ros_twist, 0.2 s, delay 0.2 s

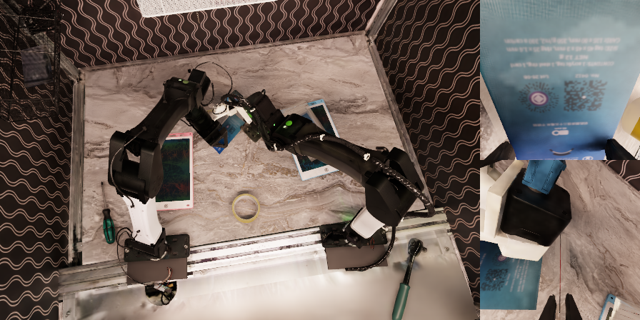R 364 -8 137, 60 29 -74, 64 -73 24, 10. L 322 96 83, -23 -39 -89, -74 -53 42, 75. Camera -25 36 918, 31 -1 -95, -7 -100 -2

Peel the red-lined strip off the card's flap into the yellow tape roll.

right_twist: {linear: {x: 0.000, y: 0.001, z: -0.003}, angular: {x: 0.00, y: 0.00, z: 0.00}}
right_gripper: {position: 0.004}
left_twist: {linear: {x: 0.000, y: 0.000, z: 0.000}, angular: {x: 0.00, y: 0.00, z: 0.00}}
left_gripper: {position: 0.065}
